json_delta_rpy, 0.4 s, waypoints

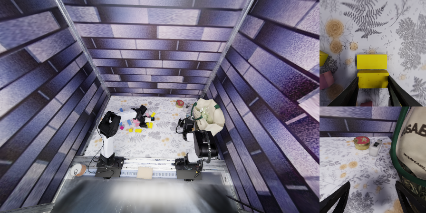R 369 -327 79, 89 -17 -43, -16 -98 7, 94. L 333 52 22, 0 -39 -92, -100 -2 1, 58. Camera -126 -69 894, 63 0 -78, 2 -100 2

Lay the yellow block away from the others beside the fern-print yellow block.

{"right": {"position": {"x": 0.1, "y": 0.0, "z": 0.1}}, "left": {"position": {"x": -0.5, "y": -0.6, "z": 0.2}, "rotation": {"roll": -0.2, "pitch": 0.1, "yaw": -0.2}, "grip": 0.22}}
